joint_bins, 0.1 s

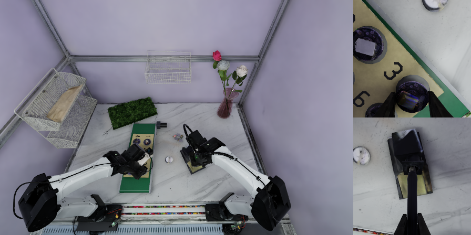R joints 35 73 57 -60 6 22, 216 -174 129, 25 5 -97, 20 -98 1, 13. L joints -43 73 43 -41 0 0, 193 121 74, 24 -22 -95, -69 -72 -1, 43. Camera -126 -59 897, 63 -1 -77, -1 -100 0

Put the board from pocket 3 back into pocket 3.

128 129 127 129 128 129 0 128 128 128 128 128 128 99
